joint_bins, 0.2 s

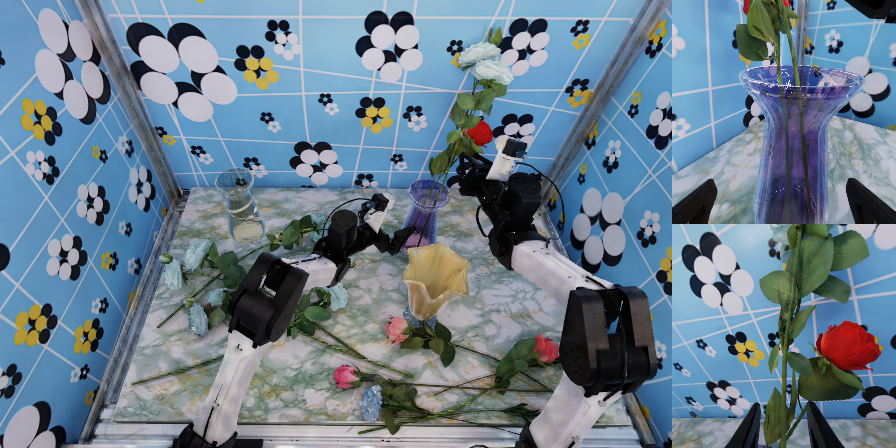R joints 6 104 74 34 -8 20, 561 -234 319, 97 23 7, 23 -91 -33, 33. L joints -30 138 92 47 27 -1, 524 -91 154, 54 -84 -1, -84 -54 3, 92. Camera -114 67 888, 64 0 -77, 1 -100 0

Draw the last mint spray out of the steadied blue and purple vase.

128 128 128 128 128 128 94 128 127 128 127 129 128 255
